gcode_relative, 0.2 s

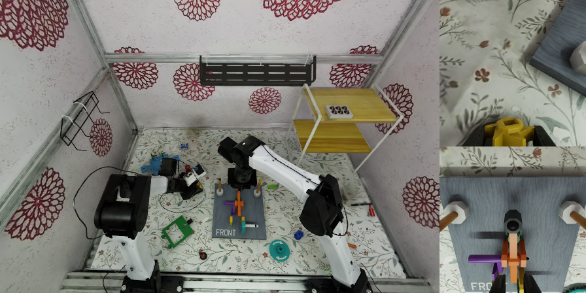R 317 10 123, 2 1 -100, -3 -100 -2, 19. L 376 188 23, 35 -60 -72, -86 -51 1, 38. Camera -74 76 833, 65 2 -76, 2 -100 -1

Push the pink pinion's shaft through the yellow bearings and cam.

T1 G91 G1 X0.0 Y0.0 Z0.0 A0.0 B0.0 C0.0 S17.9
T2 G91 G1 X1.0 Y0.0 Z0.8 A0.0 B0.0 C0.0 S0.0
